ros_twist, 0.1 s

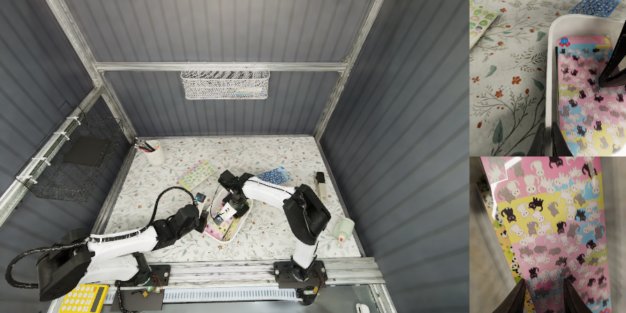R 221 -42 56, -6 21 -98, 71 70 11, 39. L 221 73 66, 63 -44 -65, -50 -86 10, 6. Camera -126 -47 876, 64 -1 -77, -2 -100 0

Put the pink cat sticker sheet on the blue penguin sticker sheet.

right_twist: {linear: {x: 0.002, y: 0.006, z: 0.022}, angular: {x: 0.38, y: -0.07, z: 0.20}}
right_gripper: {position: 0.034}
left_twist: {linear: {x: 0.005, y: -0.003, z: -0.005}, angular: {x: 0.00, y: 0.00, z: 0.00}}
left_gripper: {position: 0.000}
